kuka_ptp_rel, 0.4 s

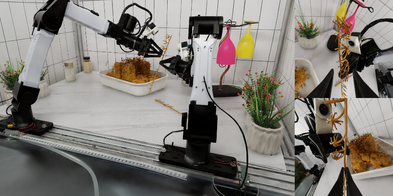R joints 8 124 57 80 -67 49, 427 -82 166, 24 97 7, 79 -16 -59, 3. L joints -28 116 92 -5 41 -10, 437 -62 208, 24 -89 -38, -79 -41 46, 41. Camera -503 -342 385, 87 31 -37, 34 -94 -1

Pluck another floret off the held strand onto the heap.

R: GRIP(0.0)
L: PTP_REL {A1 0.02, A2 0.07, A3 0.21, A4 -0.23, A5 0.02, A6 0.02}
L: GRIP(41.7)
